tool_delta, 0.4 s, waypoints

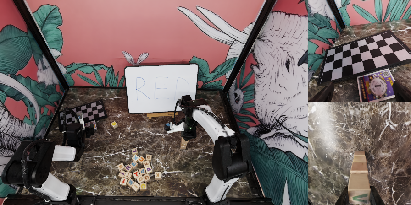R 176 771 415, 1 100 -1, 8 1 100, 29. L -396 808 504, -30 40 87, 95 23 22, 93. Camera 893, 1 77 64, 100 -2 0

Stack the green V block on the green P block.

R500500500500500500514
